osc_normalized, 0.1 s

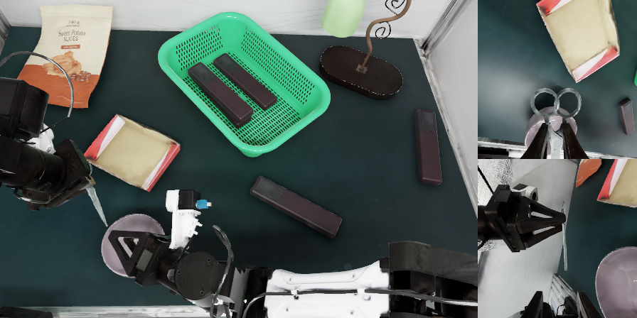R 149 157 157, 49 85 -19, 20 -32 -92, 33. L 246 240 151, 23 -22 -95, 51 -80 31, 17. Camera -7 6 728, 47 -5 -88, -1 -100 5

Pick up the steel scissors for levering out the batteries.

[0.000, 0.000, 0.000, 0.000, 0.000, 0.000, 0.27, 0.001, -0.004, 0.004, 0.000, 0.000, 0.000, 1.00]
